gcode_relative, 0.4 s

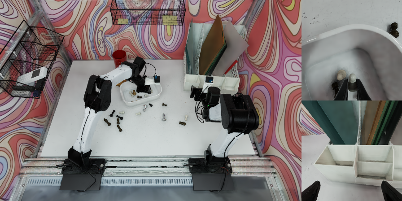R 413 -306 96, 94 6 -32, 2 -99 -11, 90. L 434 -12 37, -1 -51 -86, -100 2 0, 15. Camera -196 -28 879, 56 1 -83, 0 -100 -1

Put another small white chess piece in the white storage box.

T2 G91 G1 X-0.2 Y-0.8 Z0.5 A-0.2 B-0.1 C0.1 S8.1
